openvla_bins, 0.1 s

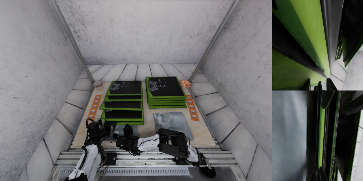R -73 289 752, -21 -46 86, -4 -88 -48, 4. L -170 272 746, 56 -23 80, 17 -91 -38, 21. Camera 801, -1 -66 -75

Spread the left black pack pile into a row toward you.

128 128 128 128 128 128 0 128 128 128 127 128 128 59
